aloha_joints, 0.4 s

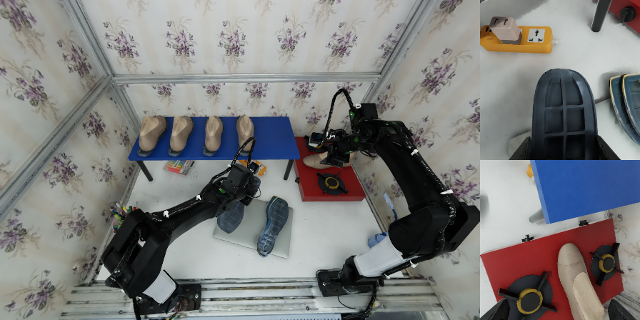R joints -4 94 97 -64 -14 -75, 387 -278 258, 49 24 -84, 86 -29 42, 82. L joints -43 93 60 -12 -2 1, 330 12 130, 55 -43 -71, -65 -76 -5, 52. Camera -74 83 789, 64 -6 -76, -8 -100 1
[-0.751, 1.630, 1.045, -0.209, -0.038, 0.012, 0.55, -0.065, 1.634, 1.690, -1.126, -0.244, -1.312, 0.86]

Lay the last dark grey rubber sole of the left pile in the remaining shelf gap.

[-0.699, 1.818, 1.582, -0.653, 0.391, 0.664, 0.12, -0.017, 1.221, 1.249, -0.797, -0.679, -1.061, 0.85]
